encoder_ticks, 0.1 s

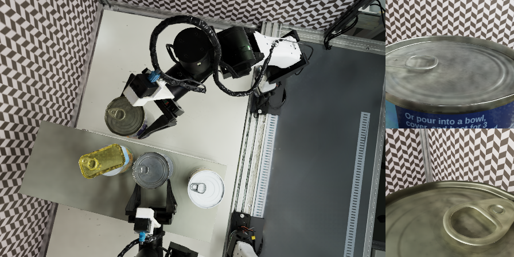R joints 29 100 141 -48 -19 -1, 366 -40 551, 66 74 -14, 74 -67 -3, 73. L joints -9 79 74 5 73 -1, 318 98 415, 15 -99 0, -99 -15 3, 70. Camera 232 4 1038, 3 -9 -100, -98 -18 -1
2382,3188,3653,1496,1834,2032,73,1947,2941,2885,2110,2882,2036,70

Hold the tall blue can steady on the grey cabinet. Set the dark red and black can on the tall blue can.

2382,3180,3648,1520,1832,2035,32,1947,2941,2885,2110,2882,2036,31
